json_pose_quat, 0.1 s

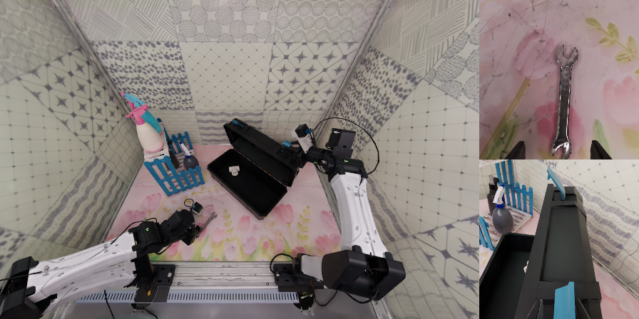R 381 -249 357, 66 67 -34, 74 -65 14, 22. L 166 129 84, 45 -29 -84, -56 -83 -1, 49. Camera -47 -60 802, 64 -1 -77, 0 -100 0
{"right": {"position": [0.381, -0.249, 0.357], "rotation": [0.183, -0.727, -0.373, -0.546], "gripper": 0.022}, "left": {"position": [0.166, 0.129, 0.084], "rotation": [0.077, 0.918, -0.283, 0.268], "gripper": 0.049}}

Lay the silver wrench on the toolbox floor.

{"right": {"position": [0.380, -0.249, 0.357], "rotation": [0.182, -0.728, -0.372, -0.547], "gripper": 0.021}, "left": {"position": [0.158, 0.130, 0.085], "rotation": [0.086, 0.914, -0.293, 0.269], "gripper": 0.048}}
